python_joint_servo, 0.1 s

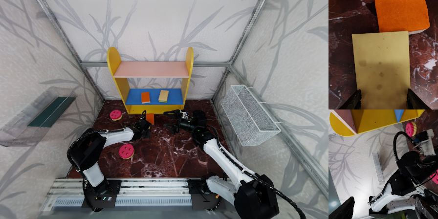R joints 19 68 45 15 -48 97, 293 -69 296, 37 92 -11, -26 -1 -97, 87. L joints -37 106 59 -18 -15 -32, 347 95 19, 47 -3 -88, -4 -100 2, 57. Camera -50 -59 799, 64 0 -77, 0 -100 0
right.servo_j([0.338, 1.193, 0.783, 0.254, -0.845, 1.693])
right.gripper.move(0.087)
left.servo_j([-0.644, 1.853, 1.032, -0.320, -0.262, -0.552])
left.gripper.move(0.057)

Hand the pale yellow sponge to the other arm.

right.servo_j([0.336, 1.223, 0.777, 0.319, -0.849, 1.690])
right.gripper.move(0.088)
left.servo_j([-0.641, 1.849, 1.050, -0.375, -0.265, -0.547])
left.gripper.move(0.038)
